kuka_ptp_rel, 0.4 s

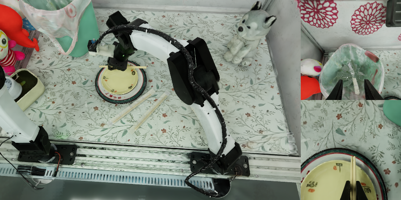R joints 43 133 111 -47 -25 -41, 343 114 78, -1 54 -84, 100 -1 -2, 7. L joints 4 107 133 -63 6 3, 481 323 399, 81 -4 -59, -5 -100 1, 35. Camera -98 -76 717, 43 3 -90, 6 -100 -1

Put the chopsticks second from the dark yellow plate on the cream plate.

R: PTP_REL {A1 0.02, A2 0.65, A3 -2.18, A4 2.94, A5 0.04, A6 0.03}
R: GRIP(0.0)
L: PTP_REL {A1 0.04, A2 -3.13, A3 -2.72, A4 -0.26, A5 0.06, A6 0.01}
L: GRIP(35.9)
